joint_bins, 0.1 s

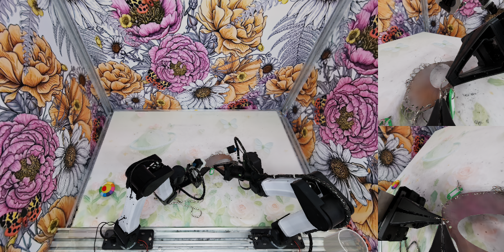R joints 24 87 23 35 -35 21, 284 -75 87, 43 81 -40, 59 -59 -55, 1. L joints -43 120 28 82 17 2, 284 -32 65, 49 -86 -16, -87 -50 1, 2. Camera -138 58 886, 65 0 -76, 0 -100 0

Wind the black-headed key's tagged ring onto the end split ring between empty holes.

128 128 128 128 128 128 0 129 128 128 128 128 128 0
